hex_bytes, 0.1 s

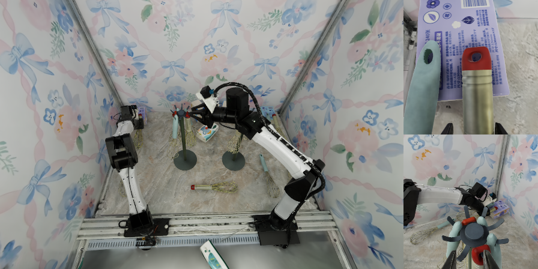R -21 483 475, -92 23 33, 34 2 94, 25. L -394 854 718, -7 76 64, 100 1 10, 40. Camera 913, 2 80 60, 100 -3 0

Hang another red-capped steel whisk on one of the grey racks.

7FE8088007F67FE803B887FE7FE8048077FF803909
